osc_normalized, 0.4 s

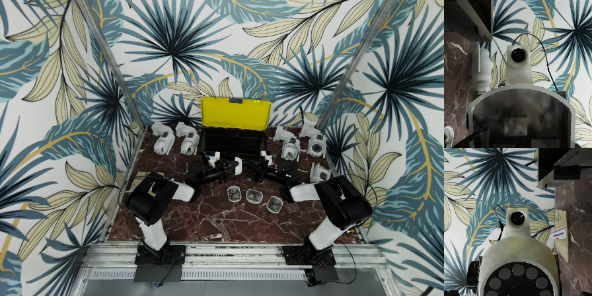R 329 -56 178, 38 92 -1, -2 0 -100, 79. L 317 -5 177, 33 -94 0, 0 0 100, 62. Camera -125 58 884, 62 0 -79, 0 -100 0

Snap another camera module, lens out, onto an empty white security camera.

[0.017, 0.067, 0.002, 0.002, -0.010, 0.006, -0.77, 0.000, 0.000, 0.000, 0.000, 0.000, 0.000, -0.12]
